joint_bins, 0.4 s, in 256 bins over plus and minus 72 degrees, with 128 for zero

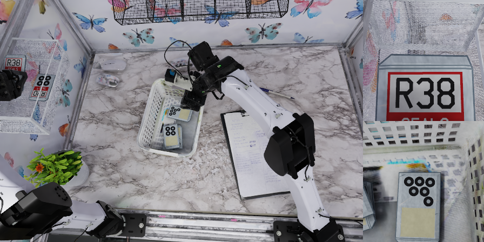R joints 37 135 129 -57 -20 -37, 415 75 146, 14 54 -83, 98 -22 2, 79. L joints 43 91 116 -69 29 30, 333 503 399, 79 7 -61, 3 -100 -8, 57. Camera 0 -5 854, 41 12 -90, 5 -99 -11

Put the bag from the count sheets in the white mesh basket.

133 145 132 143 130 134 218 118 140 130 125 112 128 124
